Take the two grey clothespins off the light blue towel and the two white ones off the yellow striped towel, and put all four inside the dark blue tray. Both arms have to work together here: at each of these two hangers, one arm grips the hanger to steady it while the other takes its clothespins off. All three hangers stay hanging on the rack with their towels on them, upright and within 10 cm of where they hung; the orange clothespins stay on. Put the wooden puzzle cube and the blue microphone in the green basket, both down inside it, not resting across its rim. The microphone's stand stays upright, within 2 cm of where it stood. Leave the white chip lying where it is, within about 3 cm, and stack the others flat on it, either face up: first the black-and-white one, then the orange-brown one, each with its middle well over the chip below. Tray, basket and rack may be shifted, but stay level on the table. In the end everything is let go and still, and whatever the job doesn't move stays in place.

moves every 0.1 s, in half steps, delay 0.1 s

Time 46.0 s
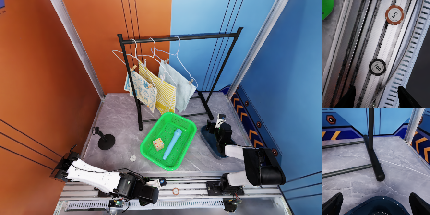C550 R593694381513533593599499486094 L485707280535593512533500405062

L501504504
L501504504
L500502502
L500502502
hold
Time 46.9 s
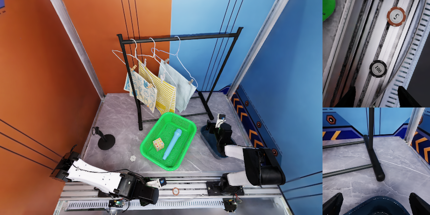C550 R593694381513533593599499486094 L486708280535593513534501406062

L522536500
L525534501498500492500
L525534501498502492500
L521532502499502494500
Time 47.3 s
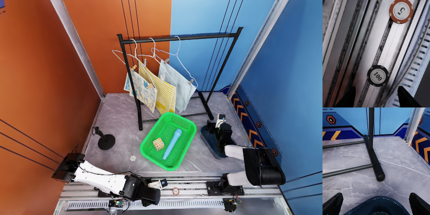C550 R593694381513533593599499486094 L487715280534593514535501406062

L518532500
L516524501499502496495
L514522499499502496495
L510518500500502498494
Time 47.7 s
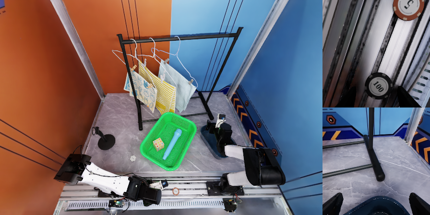C550 R593694381513533593599499486094 L489721280535593514535501406059

L500524502
L493524504
L500500500500500500500
L500500500
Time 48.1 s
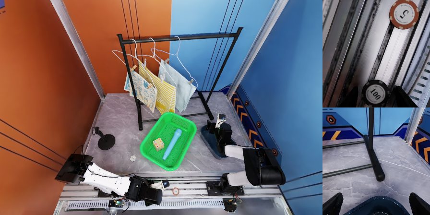C550 R593694381513533593599499486094 L491721280538591514535500406055

L496500499
L496502501
L490502500499502506500
L484502499498502511500
L482502500498502511500
L482500500496504513500
L483500497496504511500
L485500497496504511500
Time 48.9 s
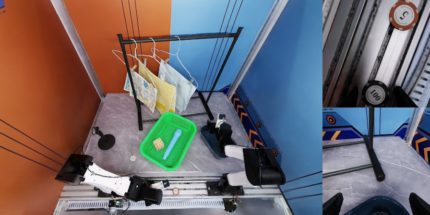C550 R593694381513533593599499486094 L491721280538591514535500406055

L487500496498504509500
L487500496498504509500
L487500496498504509500
L489500496497502507500
